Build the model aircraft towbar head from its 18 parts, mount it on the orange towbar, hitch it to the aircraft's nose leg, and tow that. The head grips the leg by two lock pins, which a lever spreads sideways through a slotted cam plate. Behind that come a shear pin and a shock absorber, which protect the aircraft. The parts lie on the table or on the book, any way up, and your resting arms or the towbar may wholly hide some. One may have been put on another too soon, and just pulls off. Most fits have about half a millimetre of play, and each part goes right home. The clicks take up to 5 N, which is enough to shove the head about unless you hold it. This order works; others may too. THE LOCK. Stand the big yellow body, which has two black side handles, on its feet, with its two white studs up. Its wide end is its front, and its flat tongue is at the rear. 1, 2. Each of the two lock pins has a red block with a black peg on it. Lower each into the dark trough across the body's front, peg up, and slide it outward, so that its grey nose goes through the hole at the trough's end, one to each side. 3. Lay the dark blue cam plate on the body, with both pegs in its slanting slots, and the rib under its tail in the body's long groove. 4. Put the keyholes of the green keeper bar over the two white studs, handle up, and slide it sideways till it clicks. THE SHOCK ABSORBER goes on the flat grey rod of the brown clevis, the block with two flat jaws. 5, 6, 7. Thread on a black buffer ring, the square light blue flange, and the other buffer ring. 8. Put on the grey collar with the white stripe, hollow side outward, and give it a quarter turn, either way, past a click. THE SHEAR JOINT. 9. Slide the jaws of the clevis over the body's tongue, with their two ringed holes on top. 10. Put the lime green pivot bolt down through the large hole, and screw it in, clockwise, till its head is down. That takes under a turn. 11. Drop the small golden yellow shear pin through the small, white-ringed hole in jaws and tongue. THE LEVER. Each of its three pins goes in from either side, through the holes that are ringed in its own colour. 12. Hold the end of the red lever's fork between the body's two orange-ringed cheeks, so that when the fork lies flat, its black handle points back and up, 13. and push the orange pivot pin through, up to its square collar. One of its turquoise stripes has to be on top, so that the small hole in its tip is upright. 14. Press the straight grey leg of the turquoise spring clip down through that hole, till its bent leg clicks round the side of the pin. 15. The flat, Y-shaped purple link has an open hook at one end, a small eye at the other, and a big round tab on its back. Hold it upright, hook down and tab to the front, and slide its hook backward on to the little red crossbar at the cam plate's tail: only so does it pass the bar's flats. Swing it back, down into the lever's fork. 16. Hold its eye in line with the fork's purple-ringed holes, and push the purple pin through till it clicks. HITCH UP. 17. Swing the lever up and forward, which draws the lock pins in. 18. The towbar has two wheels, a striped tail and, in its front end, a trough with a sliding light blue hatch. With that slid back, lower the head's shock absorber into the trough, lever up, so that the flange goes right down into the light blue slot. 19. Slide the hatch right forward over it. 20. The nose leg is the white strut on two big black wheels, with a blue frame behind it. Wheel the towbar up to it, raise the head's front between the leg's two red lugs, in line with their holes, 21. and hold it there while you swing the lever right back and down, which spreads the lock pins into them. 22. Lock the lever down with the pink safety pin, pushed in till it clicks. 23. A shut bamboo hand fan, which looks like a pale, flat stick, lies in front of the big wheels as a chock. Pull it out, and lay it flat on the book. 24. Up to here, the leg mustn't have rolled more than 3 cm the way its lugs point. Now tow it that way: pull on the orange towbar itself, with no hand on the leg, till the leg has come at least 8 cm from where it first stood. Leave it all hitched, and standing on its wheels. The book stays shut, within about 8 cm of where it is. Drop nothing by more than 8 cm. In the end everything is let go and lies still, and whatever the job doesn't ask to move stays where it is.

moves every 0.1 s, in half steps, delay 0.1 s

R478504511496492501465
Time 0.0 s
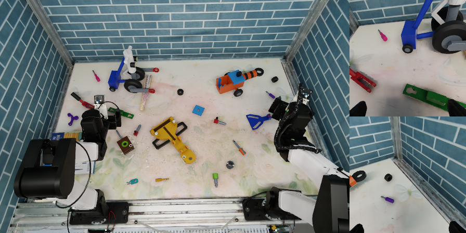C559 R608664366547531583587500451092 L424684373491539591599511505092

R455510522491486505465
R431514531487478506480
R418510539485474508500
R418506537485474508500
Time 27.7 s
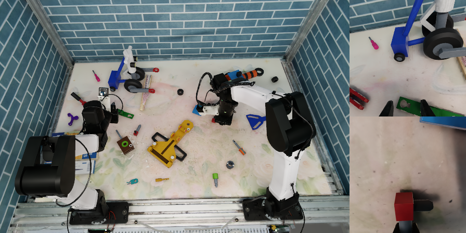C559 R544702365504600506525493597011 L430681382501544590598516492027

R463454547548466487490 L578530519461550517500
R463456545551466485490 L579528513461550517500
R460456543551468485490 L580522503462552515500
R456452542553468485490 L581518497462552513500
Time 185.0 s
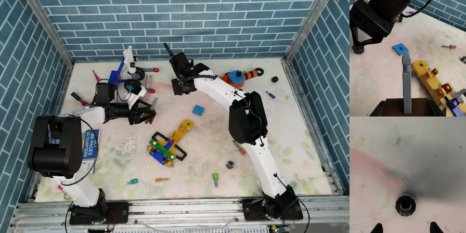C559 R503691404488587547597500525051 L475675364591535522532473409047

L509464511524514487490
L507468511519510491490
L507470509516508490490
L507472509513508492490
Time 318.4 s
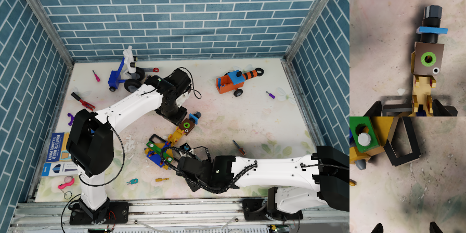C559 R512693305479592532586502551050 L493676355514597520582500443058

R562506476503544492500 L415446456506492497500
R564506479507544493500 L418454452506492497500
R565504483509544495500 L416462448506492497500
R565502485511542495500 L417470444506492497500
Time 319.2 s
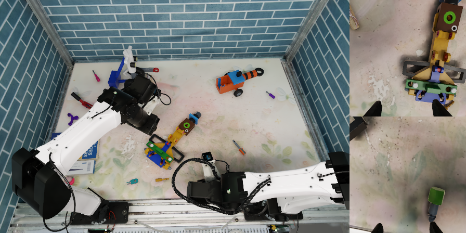C559 R526692297491590542598501520050 L470666340515595527588500452058

R542498504511524495500 L460496468
R538500505511520495500 L464500471
R534500505511516495500 L469502473502498500500
R532500504511514495500 L469502473
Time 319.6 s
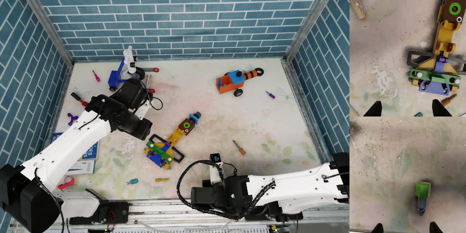C559 R529691297493589545599502511050 L466666337515595528589499454058

R529500506511514495500 L473500476
R527500506511512493500 L475500478504498499500
R527500506511512493500 L475502478
R527500506509510493500 L475502478
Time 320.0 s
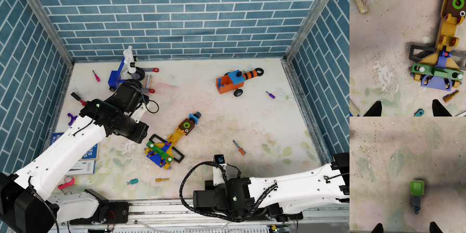C559 R531691296495588547600503506050 L463666334515594529589499455058

R525500508509508493500 L480498483
R523502507509506493500 L484500486
R519502507507504493500 L488502488
R519502507507504493500 L487502490
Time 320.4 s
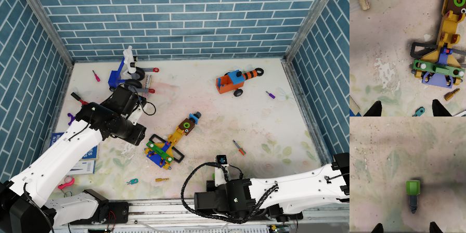C559 R532691296495588548600503504050 L462666333516594530590499455058

R517502506507504493500 L489502490
R517502506507504493500 L489502490
R515502506505502493500 L491500491
R511502506503502494500 L495500495
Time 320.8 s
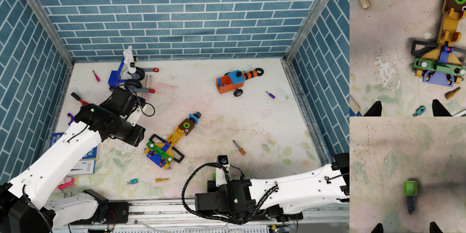C559 R533690297497587549600502503050 L461666332516594530589499455058

R506502503
R504502503
hold
hold
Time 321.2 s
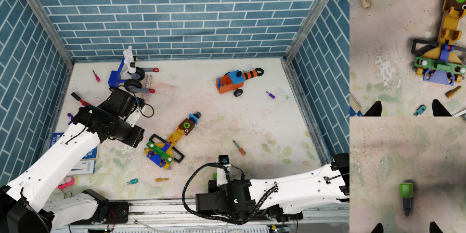C559 R534690297498587550600500503050 L461666332516594531589500455058

hold
R499514504500500500485
R499524510500500502485
R496534514500500502492
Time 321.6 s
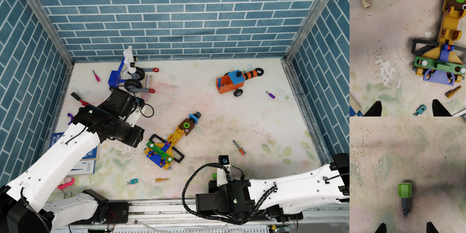C559 R535692297500586550600499502036 L461666332516594531589500455058

R488534514
R482524512499498506500
R481520509499498508500
R481516509499498508500
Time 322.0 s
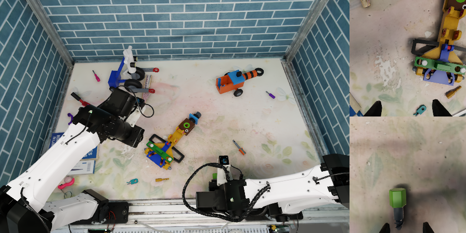C559 R536697300501586550600498501036 L461666332516594531589500455058

R483518508499498506500
R483512506
R485512506
R485512506499498506500
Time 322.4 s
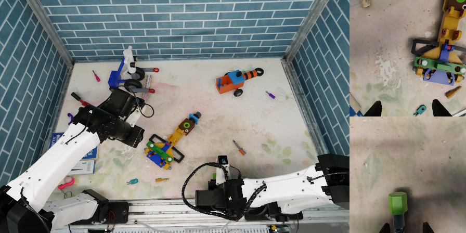C559 R536699300501586550600498501036 L461666332516594531589500455058

R489516507
R487516506
R485510504
R485504504499496506500
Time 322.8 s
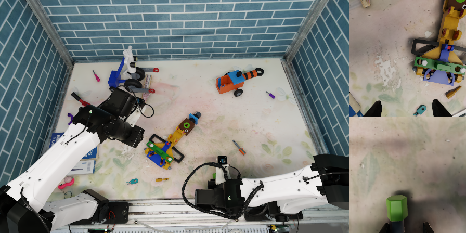C559 R536702301501586550600498501036 L461666332516594531589500455058

R486500502
R490500503
R490498503
R490498503
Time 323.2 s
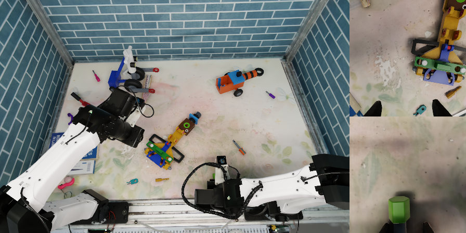C559 R535702301501586550600498502036 L461666332516594531589500455058

R492498501
R492498499
R494498497
R496498497
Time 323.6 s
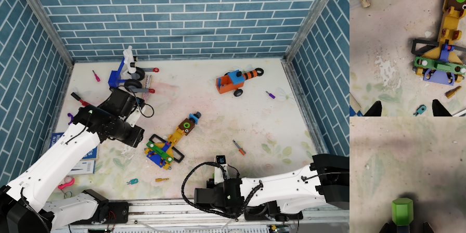C559 R534702301499586550600499503036 L461666332516594531589500455058

hold
hold
R500500498498502500465
R500502498498502500465
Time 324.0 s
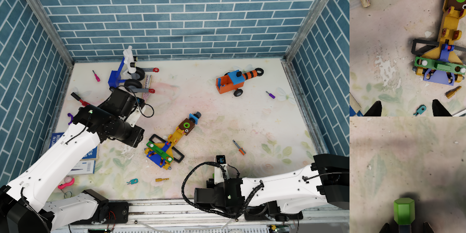C559 R534702301499586550600500503015 L461666332516594530589500455058

R500502498498502500486
R500500498500500500490
R500500500500500498490
R500500500500500498490
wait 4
R490486501494496501490 L508496501499496496479
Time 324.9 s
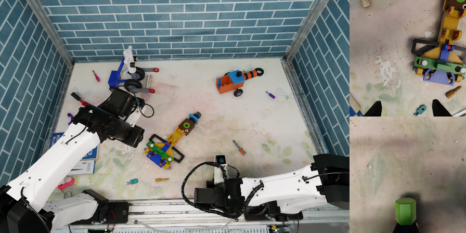C559 R534702301499586550600500503011 L461666332516594530589500455058

R484472500489494505490 L516492502495492493479
R467468501481486507490 L525482506492484487488
R457472502474478511490 L535470509489478480500
R449480505474470514490 L543458512487472474500
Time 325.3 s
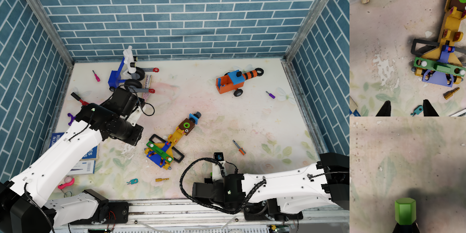C559 R530698303494591542600504505012 L463665334517595528593494463037

R445486504473464516490 L545456508486470472500
R430480508476456525490 L546460504482468471500
R415472514479452533490 L546462500480468473500
R406460521488448541490 L546462500480468473500
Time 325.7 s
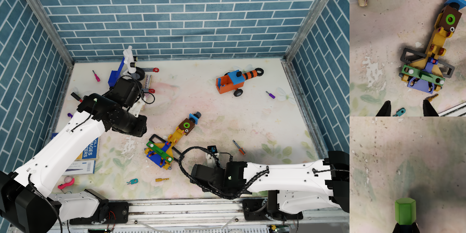C559 R524698306483594528598512518012 L469660337524594525596481479037

R403452527494446546490 L547460498478468473500
R405442531501444549490 L547462496477468475500
R406432537509444552490 L547462496475468474500
R411424542517444551490 L547462495475468476500
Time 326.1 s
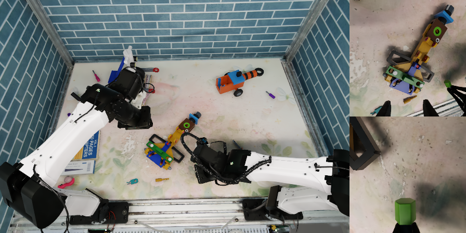C559 R515694311463591519589529536012 L475656338531593520595469497037

R417418545523444552490 L545464494473468476500
R423410548529446553490 L545462494473470476500
R428404551533448551490 L545464494471470478500
R436400550539450550490 L546464492471470478500
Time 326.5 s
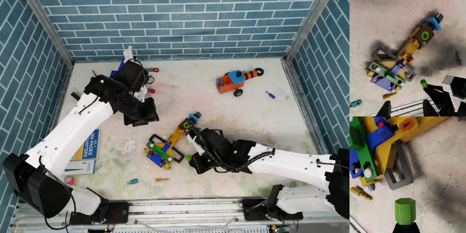C559 R508687319444581516574540555012 L480652340538591515590460516037

R442394550543452551490 L546466490471470478500
R451394550548454547490 L544466488469470479500
R455390550550456547490 L544464490469470479500
R461386549554456546490 L544466490468470481500
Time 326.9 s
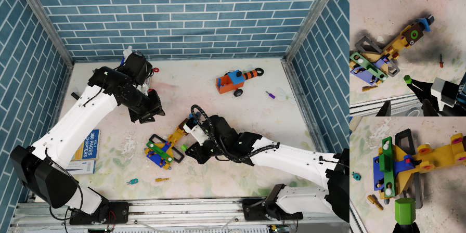C559 R505678326430569517557540571012 L486648342544589511582455534037

R465384548558458545490 L544466490466470481500
R474386543561460541490 L542468488466472483500
R478386539563460539490 L542468488464472483500
R485384538565462537490 L540468485464472483500
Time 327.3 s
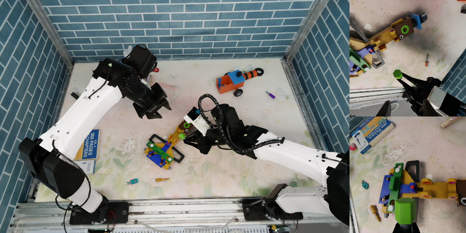C559 R504669334419555519542531586012 L491644343550586506572455552037

R487386535566464535490 L539470483466474485500
R487400522554470530490 L531476482471480488500
R488408514551474527490 L529478482473484490500
R490416511547476525490 L525480483477486491500
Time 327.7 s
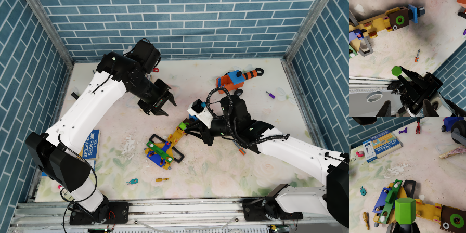C559 R505662338413546520532519593012 L494642343554584502564458564037

R494420511545480523490 L524480485479488491500
R497424510541482522490 L521482483481492491500
R495428505536484519490 L518484484485494494500
R495430505536484519490 L518486484485496494500
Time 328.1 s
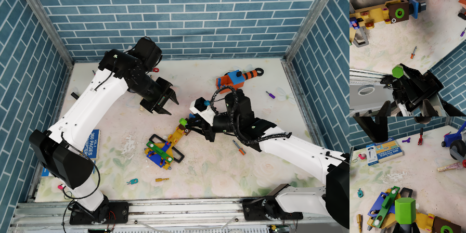C559 R505659340410539521526509596012 L496640343556583500559460571037

R497432506534486517490 L518486484487496494500
R497430506536486517490 L518486484487496494500
R497432506534486517490 L518486484487496494500
R496436501530488516490 L516486486488498496500
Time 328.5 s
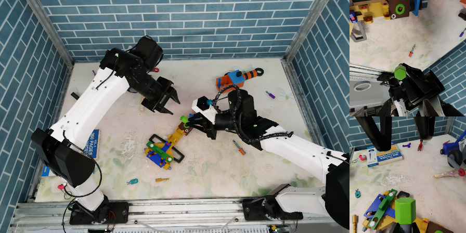C559 R506656341409536521523502597012 L498640343557582498555463574037

R494442499526490516490 L512488486490500497500
R494446497522490513490 L510490483492502497500
R494450497520492513490 L508490483494502497500
R494450497518492513490 L508492483494502497500
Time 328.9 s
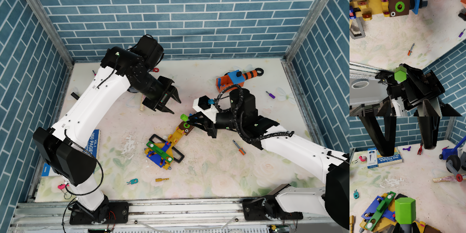C559 R506655341408534520522500598012 L498639343558582497555464575037

R494452497518492513490 L508492487
R496456499517494510490 L505492491
R496468499513496508490 L503496496
R498484500505498505490
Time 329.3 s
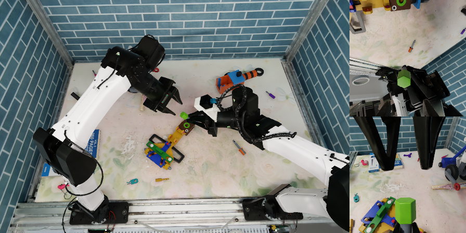C559 R505649341406527520519493598012 L499638342559581495555464576037

hold
R500506500
R500508500
R502508500
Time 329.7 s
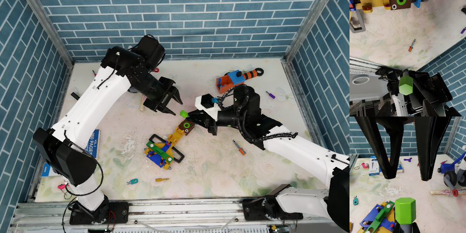C559 R505648341406526520518492598012 L499638341559581495555465576037

R502508500
R502508500
R500508500
R500508500
R500508500
R500508500
R500508500
R500508500
R500508500
R500508500
R500508500
R502508500
R502508500 L508512499499500496500
R500506500 L514522498499502490500
R500504500 L515518496499502490500
L517504496504502488500
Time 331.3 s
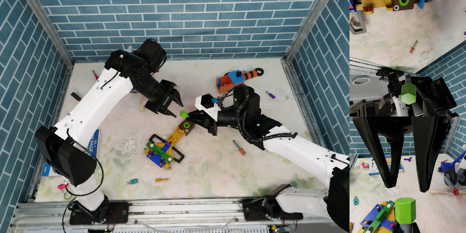C559 R505648341406527520518493598012 L500645341558581492555468577037

L518486499508500489500
L515484496507500491500
L513486496505500493500
L511488495505498493500
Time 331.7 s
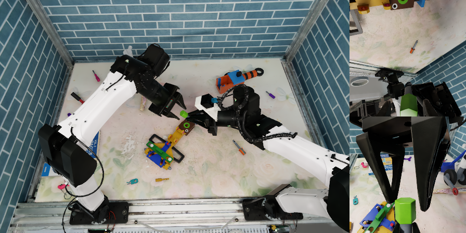C559 R505649341406527520519493598012 L503646342560580492555466576037

L509490493505498493500
L509492493505498495500
L509488495505500495500
L506482497505500493500
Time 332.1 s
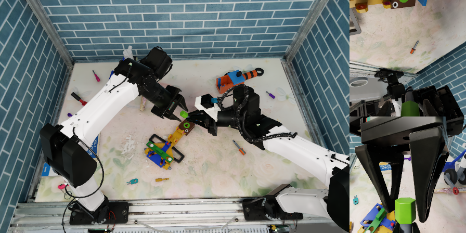C559 R505649341406527520519493598012 L505648341561579492555465576037

L503482496505498495500
L499484496505498495500
L499482496
L497480495
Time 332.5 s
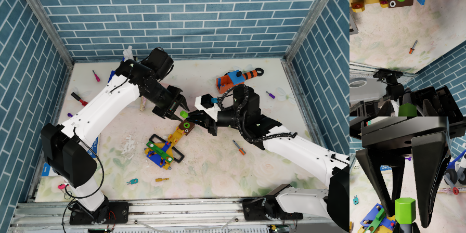C559 R505649341406527520519493598012 L505649341561579492555465576037

L497476495505500495500
L497480494
L499488496
L500496498
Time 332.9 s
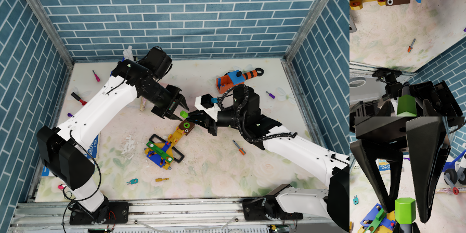C559 R505649341406527520519493598012 L505645341563578495554462575037

hold
hold
hold
hold
L500504502
L500504502
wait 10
L500502500500500502471
L500500500500500502471
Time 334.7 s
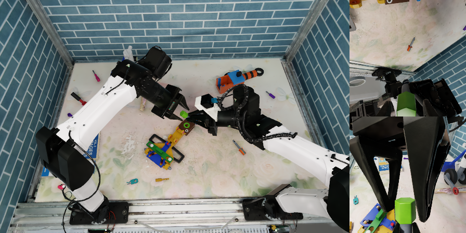C559 R505649341406527520519493598012 L505646341563578494554463575020

L500500500500500500484
L500498502500500500490
L500498502500500500490
L500498502500500500490
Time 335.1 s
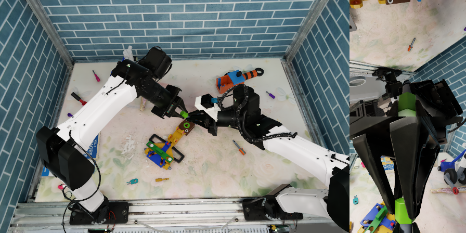C559 R505649341406527520519494598012 L505646340562578494554463576018

hold
hold
hold
hold
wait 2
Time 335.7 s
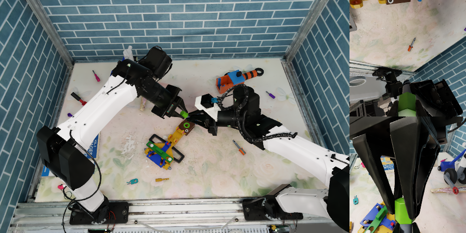C559 R506649341406527520519494598012 L505646341562578494554463576018

R500500500502500500522
R500500500502500500522
R500500500502500500518
hold
hold
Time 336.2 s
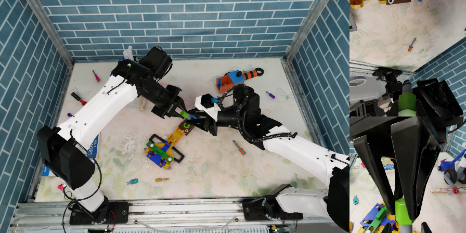C559 R506649341406527520519494598032 L505646341562578493554463576018

hold
hold
hold
R510502499 L489512509499496506490
R520504499 L477526519496494512490
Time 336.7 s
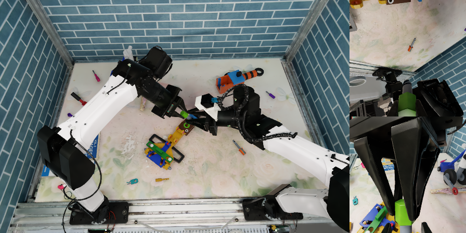C559 R506649341406527520519493598032 L505646341562578493554463576018

R531500494 L487552533492488525490
R540494489 L498576546491484537490
R530494486 L499566536491486533490
R532496476494496499500 L500572530492484539490
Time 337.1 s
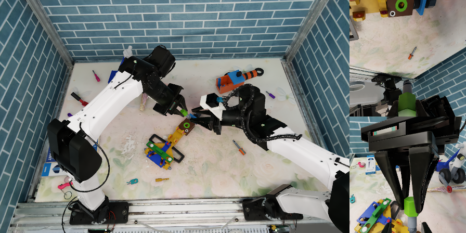C559 R511646342406525523521490597032 L505655347552585493554473580018

R539498469492494497500 L501570524494482544490
R534502471490496497500 L501554522497484536490
R533496464492494497500 L497572524496480542490
R532498456490494497500 L490580525495478548490
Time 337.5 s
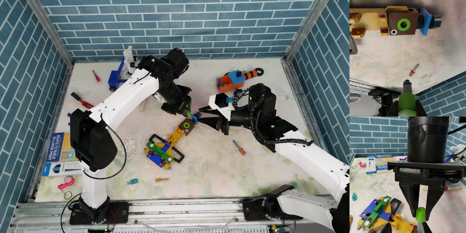C559 R515644340406525524521489597032 L508662351541591494553482583018

R527504463488494496500 L491564523498482540490
R525504463490494499500 L489570519498482540490
R521510467488494498500 L482566512500482540490
R521510469488496498500 L484560516502482541490
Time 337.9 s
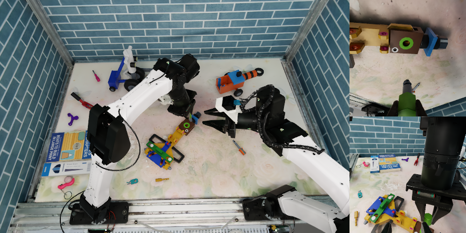C559 R520642336406526523521490597032 L510672355525597497549491587018

R514508474490496499500 L484548510501486533490
R512508475490496499500 L481544505502488531490
R511510477490496499500 L479538505502490529490
R511510479490496499500 L481536505502490527490
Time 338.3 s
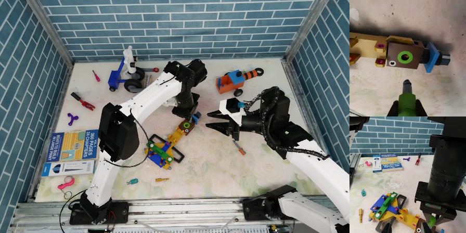C559 R521641333406526523521490597032 L510678357515599499545494589018

R511508479490496499500 L483536504500492526490
R509510481490496499500 L480532499499494522490
R506510485490496499500 L480528499499494522490
R504508486492496499500 L480528497501494522490
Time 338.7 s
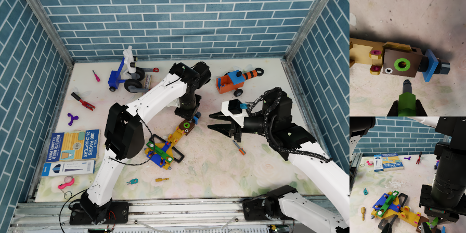C559 R522641332406526522520491597032 L510681358510600500544496590018

R502508488492496499500 L482530497501494522490
R503508490492498499500 L482532496501494522490
R503506490494498499500 L480526495499496520490
R501504492494498499500 L480518497500496516490
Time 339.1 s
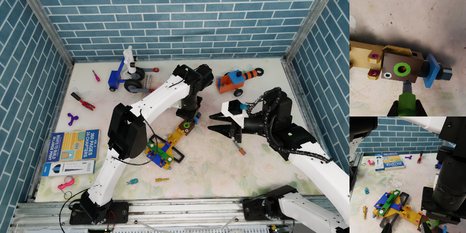C559 R522642332406527521520492598032 L511683358506600501543497590018

R501502494 L480514497498496514490
R501502496 L480512495498498514490
L480512495498498514490
L478514495498498514490
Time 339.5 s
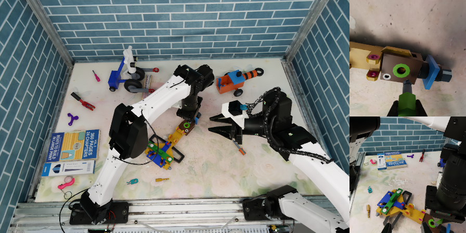C559 R523643331406528520519494598032 L511683358505600501542497591018

L483514494498498512490
L489510494499498508490
L493508495
L495506495
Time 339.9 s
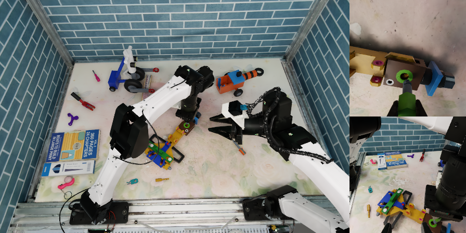C559 R523643331406528520519494598032 L509684358500600502541499591018

L497506495
L498504498
hold
hold
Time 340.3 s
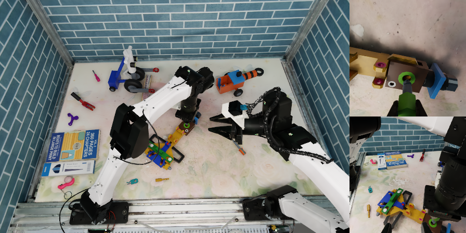C559 R523643331406528520519494598032 L508685358499600501541499591018

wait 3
L497502504
L495506507498502500490
L497510508
L499512508
L501510506
